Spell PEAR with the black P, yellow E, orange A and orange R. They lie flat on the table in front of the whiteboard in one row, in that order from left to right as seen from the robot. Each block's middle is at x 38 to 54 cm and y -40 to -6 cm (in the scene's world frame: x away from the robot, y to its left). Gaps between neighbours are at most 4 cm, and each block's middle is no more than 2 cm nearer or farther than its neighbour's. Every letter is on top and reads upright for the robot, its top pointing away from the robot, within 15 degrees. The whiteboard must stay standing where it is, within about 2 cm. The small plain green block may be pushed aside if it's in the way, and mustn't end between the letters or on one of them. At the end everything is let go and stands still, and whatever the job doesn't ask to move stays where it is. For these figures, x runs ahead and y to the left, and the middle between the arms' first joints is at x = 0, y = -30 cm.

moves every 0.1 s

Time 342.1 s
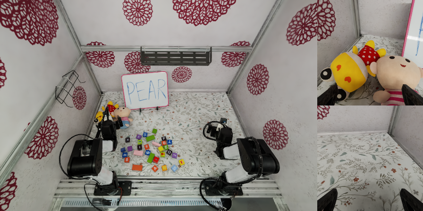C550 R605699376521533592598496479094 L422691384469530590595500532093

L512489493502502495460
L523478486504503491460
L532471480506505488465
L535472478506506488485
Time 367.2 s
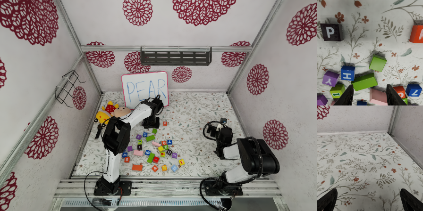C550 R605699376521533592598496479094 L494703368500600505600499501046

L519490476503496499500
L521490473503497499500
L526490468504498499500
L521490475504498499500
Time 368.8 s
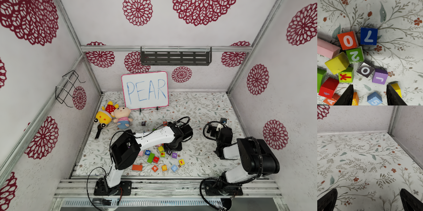C550 R605699376521533592598496479094 L525703332500599510600500503046

L528504472504490498500
L527505475504488497500
L523504480504487497500
L515502487504489497500
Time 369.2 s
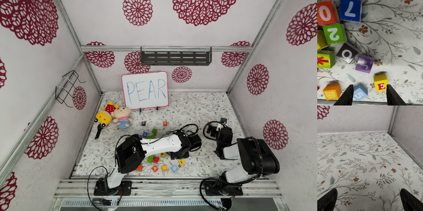C550 R605699376521533592598496479094 L534705324501599513599498510046

L513501490504489498500
L511501491503489498500
L511502491503490498500
L508502491503492498500
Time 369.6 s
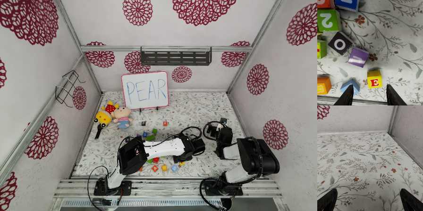C550 R605699376521533592598496479094 L537706321502599515598496519046

L507501493503492498500
L507501494503492498500
L507502494502492498500
L508502493502492498500
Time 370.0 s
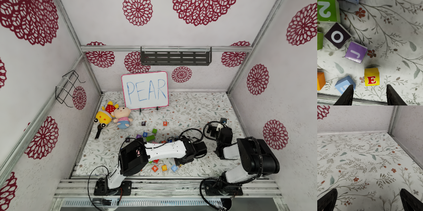C550 R605699376521533592598496479094 L539707319502599516597494525046

L507501495502493499500
L505500497502495499500
L502499498502497499500
hold
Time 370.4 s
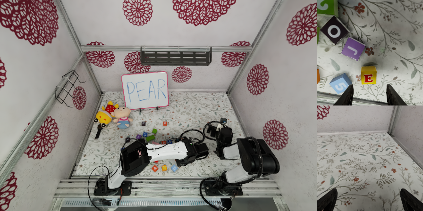C550 R605699376521533592598496479094 L540707318502599516595493529047

hold
hold
L499499498
hold
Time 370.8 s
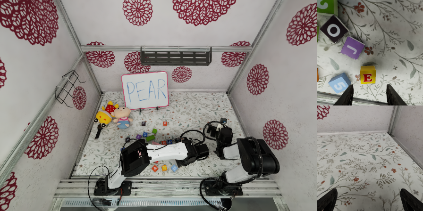C550 R605699376521533592598496479094 L541707318503598518595492530047

hold
L498500500
hold
hold
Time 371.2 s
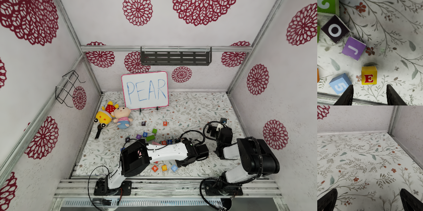C550 R605699376521533592598496479094 L540708318502598518595493530047

L500498500
L500498500
L500498500
L500497500
L501497500
L501497500
L501497500
L500497500
L500497500
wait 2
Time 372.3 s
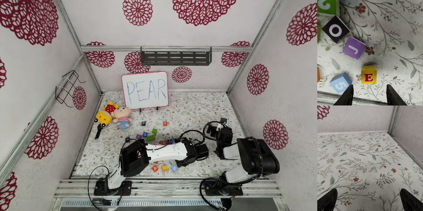C550 R605699376521533592598496479094 L540707318503598518595492530047

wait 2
L500508499499499502500
L500514499499499504500
L500515499499499504500
L500519498498499505500
L500522499498499506500
L500523499498499506500
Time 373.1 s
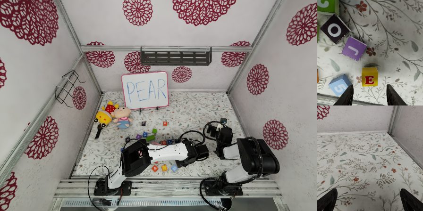C550 R605699376521533592598496479094 L540709318500598517595494530047

L500522499498499506500
L500520499499499505500
L501519499499499505500
L501519499499499505500
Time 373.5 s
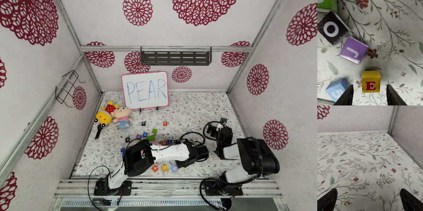C550 R605699376521533592598496479094 L540713318498599517595497530047

L501517499499499505500
L500515499499499504500
L499512499499499504500
L499511499499500503500
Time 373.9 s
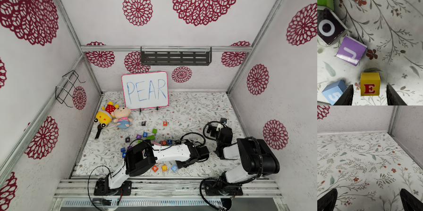C550 R605699376521533592598496479094 L540714318497599516595498530047

L499511499499500503500
L499511499499500503500
L499510499499500503500
L499507499
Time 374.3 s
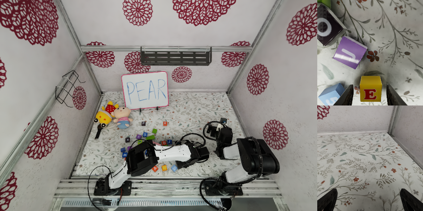C550 R605699376521533592598496479094 L540716317495599516595500530047

L499502499
hold
hold
hold
L500499500500499500475
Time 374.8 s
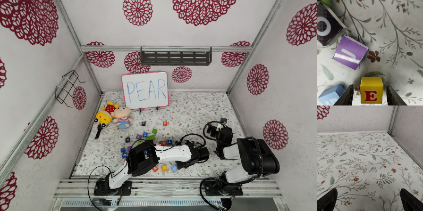C550 R605699376521533592598496479094 L540717317494599516595501530041

L500499500500499500475
L500499500500500500486
L499501500500500500494
L499501500500500500494
L499501500500500500494
L500488500501500497504
L500476500502500494500
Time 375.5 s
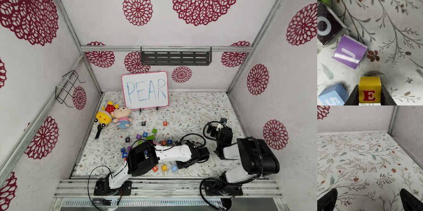C550 R605699376521533592598496479094 L540716317494599516595501531028

L500463500503500491500
L501452501503500488500
L494453512503502489500
L484462522503504492500
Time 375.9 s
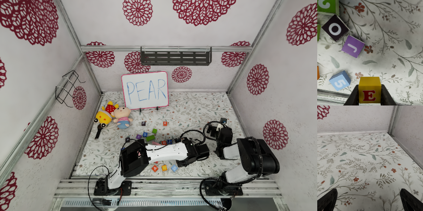C550 R605699376521533592598496479094 L540705318504598518595491530028

L481476523502505496500
L478483530501504497500
L478485532501504497500
L476485535502504497500
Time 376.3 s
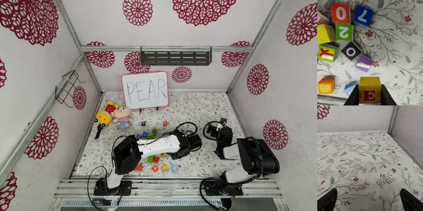C550 R605699376521533592598496479094 L532701327503598519595491529028

L484485527502504496500
L485486528502504496500
L483488529502504497500
L478489534502504497500
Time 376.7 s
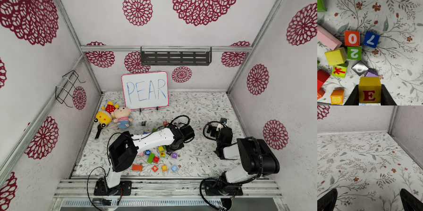C550 R605699376521533592598496479094 L525700336502598519595492529028

L483489529502503496500
L484489529503503496500
L484490530503504496500
L480491535503504496500
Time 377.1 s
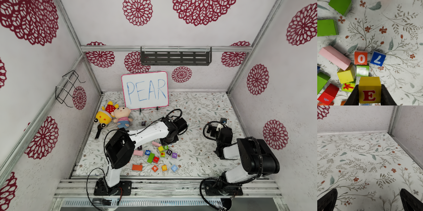C550 R605699376521533592598496479094 L518700346501598519595493529028

L484491530503503496500
L484492530503503497500
L484493531503505497500
L482494535503505497500
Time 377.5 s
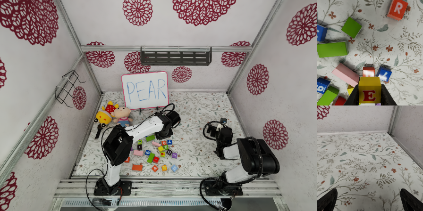C550 R605699376521533592598496479094 L511700355501598519595494529028

L479496542503505497500
L479498544504506498500
L486500539504507498500
L486504538503508499500
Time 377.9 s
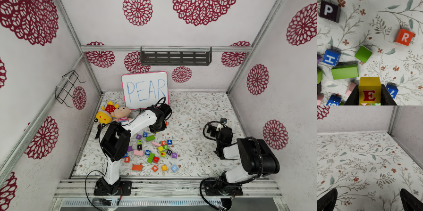C550 R605699376521533592598496479094 L502700366500598520596494528028

L485505540503509499500
L489504536503509498500
L487506537503510499500
L487507538503512499500
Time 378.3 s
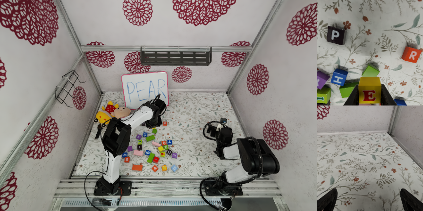C550 R605699376521533592598496479094 L496703374499598519597496524028

L493505531504511499500
L490508531503512499500
L491509529503513499500
L495507526503512499500
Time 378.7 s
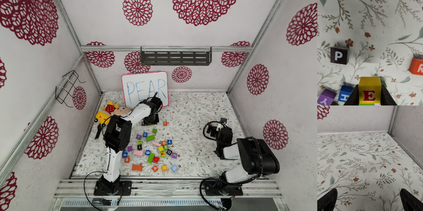C550 R605699376521533592598496479094 L491707381499598518599499514028

L495510525503512499500
L497510522503513499500
L499510522503513499500
L500511519502510499500
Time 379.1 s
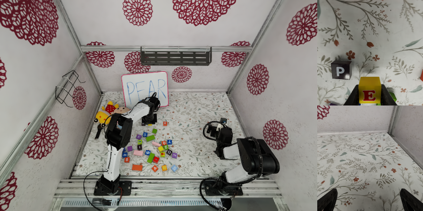C550 R605699376521533592598496479094 L488711385498599516600501504028

L502509516502507498500
L504507513502505498500
L504506512502503498500
L504506512502502498500
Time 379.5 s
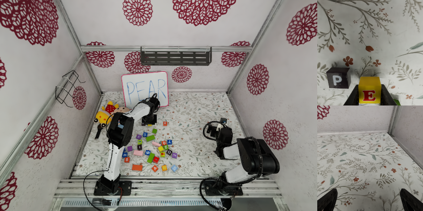C550 R605699376521533592598496479094 L488714385498599514600502500028

L504507511502501498500
L503507511501501498500
L503504511502501497500
L503501511503501497500
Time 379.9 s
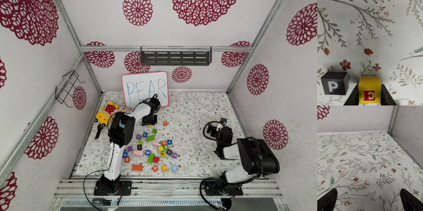C550 R605699376521533592598496479094 L488716386497599513600503500028

L502500509503501497500
L502500509503501497500
L502500509503501497500
L502500509503501497500
L502500508502501498500
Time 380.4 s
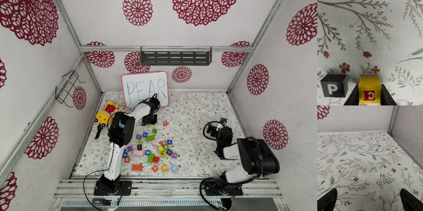C550 R605699376521533592598496479094 L489716387499599515600501500028

L501500505
L501501503
L501500502
hold
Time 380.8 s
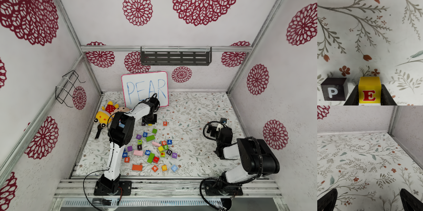C550 R605699376521533592598496479094 L489716388499599515600501499028

hold
hold
hold
hold
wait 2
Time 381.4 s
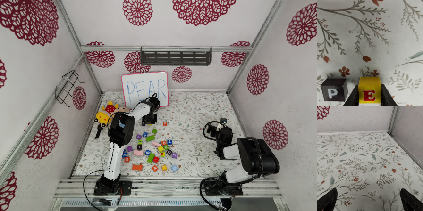C550 R605699376521533592598496479094 L489716388499599516600501499028

L500500499500500500520
L500500499500500500520
L500500499500500500513
hold
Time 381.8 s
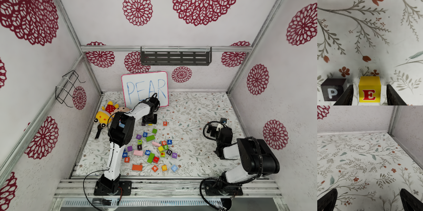C550 R605699376521533592598496479094 L489716388499599516600501499047

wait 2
L500490499502500499500
L500480500504500498500
L500470500506500497500
L500461500508500496500
L502458487507502496500
L504460473506504496500
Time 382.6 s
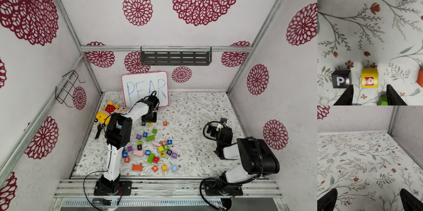C550 R605699376521533592598496479094 L488709387502598520600498499047

L504470469503505497500
L507478465502506498500
L510483461501508499500
L510487454500509499500
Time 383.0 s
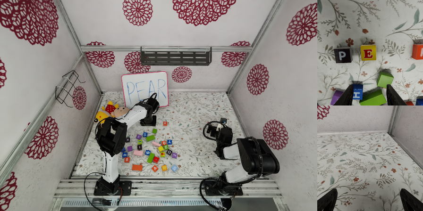C550 R605699376521533592598496479094 L489704376503598520600498494047

L508486465501507499500
L508486466502507498500
L507489464501508498500
L507492455500510499500
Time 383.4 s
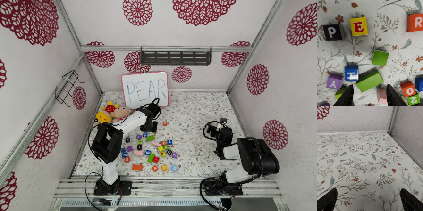C550 R605699376521533592598496479094 L491703364505598518599497486047

L507491466501508499500
L507492466501509498500
L506495464501509499500
L506497457500511499500
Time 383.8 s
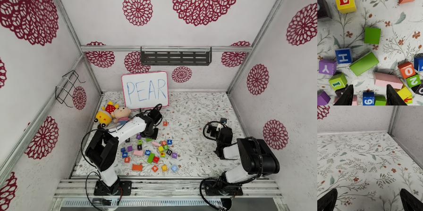C550 R605699376521533592598496479094 L492702352506598516597498477047

L509496455501513498500
L508496455501513498500
L506497462501512498500
L507499461501512498500
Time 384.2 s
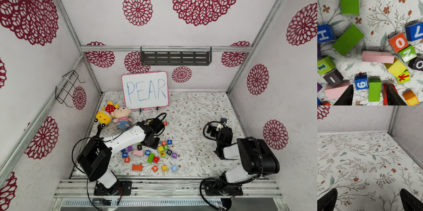C550 R605699376521533592598496479094 L494703340508599514594497466047

L507501460500513498500
L505500466500511498500
L505500467500512498500
L505501465500513498500
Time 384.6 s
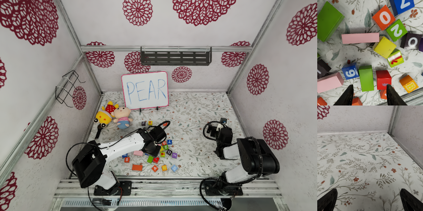C550 R605699376521533592598496479094 L496704329510599512589496455047

L503501472500510498500
L504502472500511498500
L504502475500510498500
L502502478500509498500
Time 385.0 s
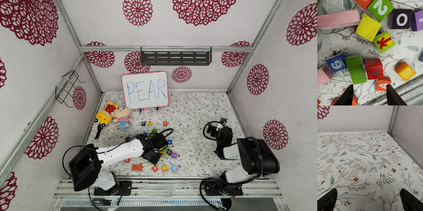C550 R605699376521533592598496479094 L497706319511599509583496444047

L503501478500510498500
L502501482500508498500
L502501483500508498500
L502501485500507498500
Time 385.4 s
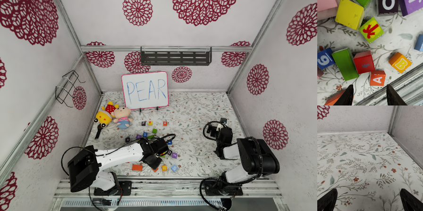C550 R605699376521533592598496479094 L498707314512599507578495438047

L501501487500506498500
L501500488500505498500
L501500488500505498500
L501500488500505498500
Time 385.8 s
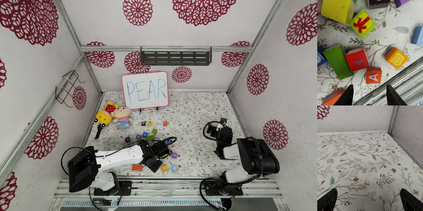C550 R605699376521533592598496479094 L498708311512599506575495434047

L501500489500505498500
L500500492500504498500
L500499495501503498500
L500498496
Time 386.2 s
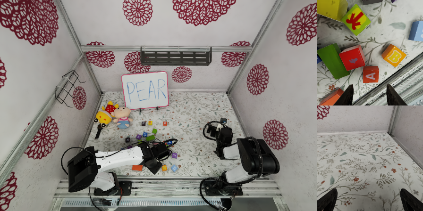C550 R605699376521533592598496479094 L498708309512599506574495432047

L500498496
L499498497
L499498497
L499498498
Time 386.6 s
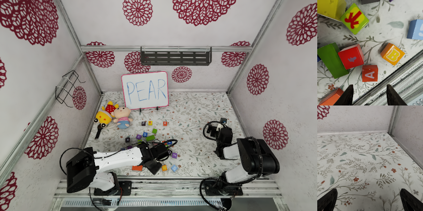C550 R605699376521533592598496479094 L498708308514599506573494432047

hold
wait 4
L500507500498500504500
L499514499497500506500
L499514499497500507500
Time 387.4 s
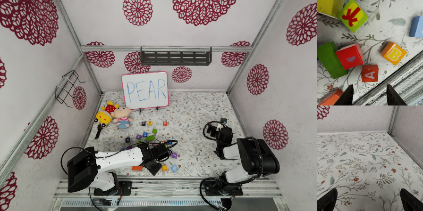C550 R605699376521533592598496479094 L498710308511599505572495431047

L501514500497500507500
L502511501497500506500
L503511502497500505500
L504509502498500504500
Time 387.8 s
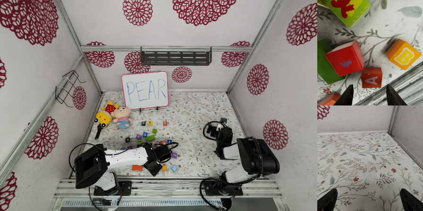C550 R605699376521533592598496479094 L497714307504600502572498431047

L505507503498500504500
L505507503498499504500
L505508503498499504500
L503506502498499504500
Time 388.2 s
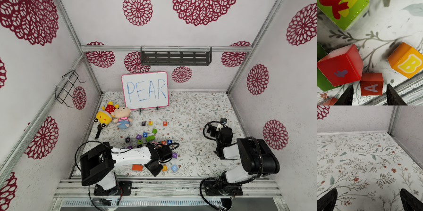C550 R605699376521533592598496479094 L497717307500600500572500431047

L503503502
L503500502
L503499502
L502500502
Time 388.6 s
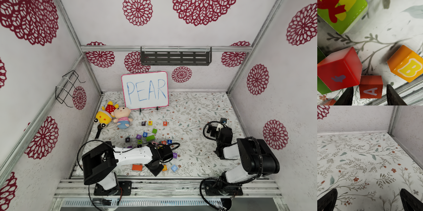C550 R605699376521533592598496479094 L498717308500600500572500431047

hold
hold
hold
hold
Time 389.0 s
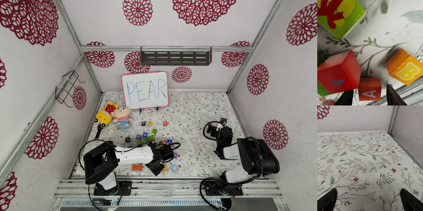C550 R605699376521533592598496479094 L499717308500600500572500431047

hold
hold
L499500499500500500476
L500500499500500500476
L500500499500500500487
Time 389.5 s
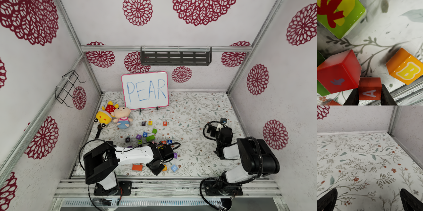C550 R605699376521533592598496479094 L499717308499600499572500431029

L500500500500500500494
L499500500500500500494
L500500500500500500495
L500488500503500495505
L501477500505500490500
L500467500507500485500
L499464500508500483500
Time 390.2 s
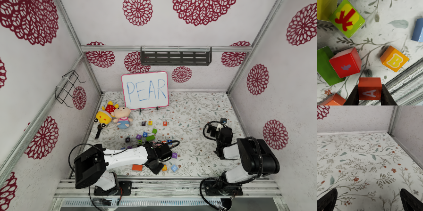C550 R605699376521533592598496479094 L500710309511599505572495431029

L497471512506502489500
L497478526505504496500
L498485529504505500500
L502486536504506502500
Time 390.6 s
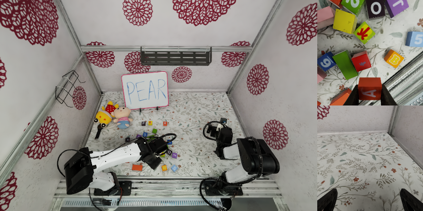C550 R605699376521533592598496479094 L499702315516598509571494430029

L503490538503507503500
L502492544502507505500
L500494534502507504500
L500495534502508503500
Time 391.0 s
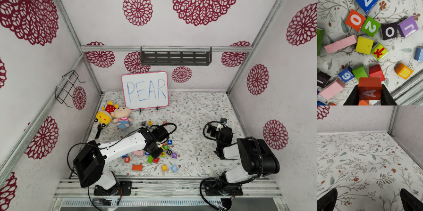C550 R605699376521533592598496479094 L500700327513599509570498428029

L499496536501509504500
L501496544501508504500
L501497536501508503500
L501499534501510503500
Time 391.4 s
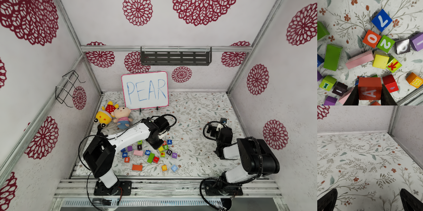C550 R605699376521533592598496479094 L501699339510599508566500425029

L500499536500511504500
L500501544500512504500
L499501533501509503500
L498502530500512503500
